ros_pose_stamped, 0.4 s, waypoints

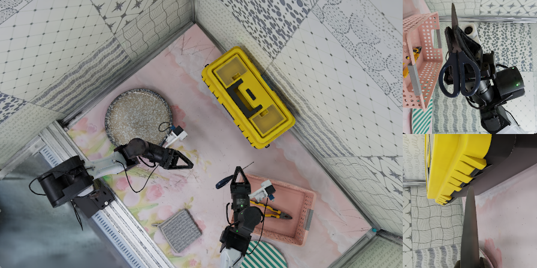R 471 -8 169, 60 73 -32, -13 -31 -94, 13. L 350 118 191, 49 -87 1, -1 0 100, 88. Camera 402 111 1210, 5 6 -100, 76 -65 0
right_pose: {position: {x: 0.4712, y: -0.0082, z: 0.1691}, orientation: {x: -0.779, y: 0.236, z: -0.220, w: 0.538}}
right_gripper: {position: 0.0127}
left_pose: {position: {x: 0.3497, y: 0.1181, z: 0.1913}, orientation: {x: 0.681, y: 0.176, z: 0.185, w: 0.686}}
left_gripper: {position: 0.0876}

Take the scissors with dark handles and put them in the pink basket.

right_pose: {position: {x: 0.4879, y: -0.1083, z: 0.1454}, orientation: {x: -0.886, y: 0.281, z: -0.265, w: 0.258}}
right_gripper: {position: 0.0000}
left_pose: {position: {x: 0.3409, y: 0.1195, z: 0.1821}, orientation: {x: 0.688, y: 0.180, z: 0.166, w: 0.683}}
left_gripper: {position: 0.0890}
